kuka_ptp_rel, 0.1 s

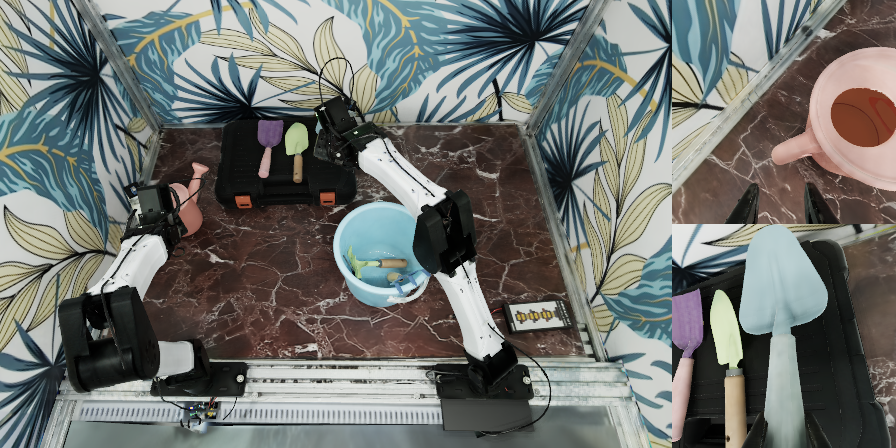R joints 35 136 132 -45 9 42, 520 26 159, 59 24 -77, -7 -94 -34, 22. L joints 11 77 43 -17 -23 -19, 319 435 116, 47 50 -72, 64 -76 -11, 31. Camera -141 -10 940, 50 2 -87, 1 -100 -2

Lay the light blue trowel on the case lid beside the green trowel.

R: PTP_REL {A1 0.01, A2 0.09, A3 0.25, A4 -0.17, A5 0.00, A6 -0.06}
R: GRIP(0.0)
L: GRIP(32.3)
